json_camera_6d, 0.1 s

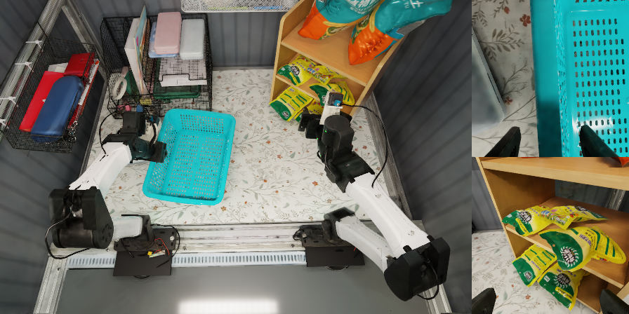R 259 -137 835, 6 -73 68, 100 7 -2, 90. L -278 -17 972, 10 7 99, 98 15 -11, 52. Camera 936, -2 -46 -89
{"right": {"position": [0.259, -0.137, 0.835], "rotation": [0.033, -0.680, -0.732, 0.998, 0.067, -0.017], "gripper": 0.090}, "left": {"position": [-0.278, -0.017, 0.972], "rotation": [0.160, -0.986, 0.053, 0.982, 0.154, -0.108], "gripper": 0.052}}

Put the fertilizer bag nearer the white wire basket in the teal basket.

{"right": {"position": [0.259, -0.137, 0.835], "rotation": [0.033, -0.680, -0.733, 0.998, 0.067, -0.017], "gripper": 0.090}, "left": {"position": [-0.277, -0.020, 0.971], "rotation": [0.158, -0.986, 0.045, 0.982, 0.152, -0.110], "gripper": 0.052}}
